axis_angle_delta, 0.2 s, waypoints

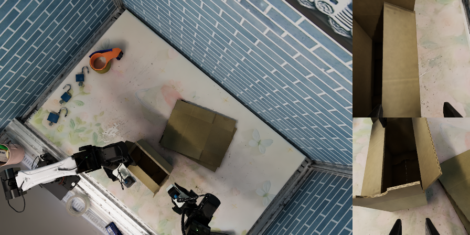R 290 -141 171, 11 78 -62, 99 -14 -1, 23. L 233 49 168, 1 -58 -81, -99 11 -9, 65. Camera 445 -27 1355, 6 5 -100, 62 -79 0

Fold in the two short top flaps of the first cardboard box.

right rotation: 0.06 0.84 -0.53 0.2; gripper: 2.4
left position: 1.0 -0.1 -0.5; rotation: 0.39 -0.78 0.48 3.1; gripper: 6.6
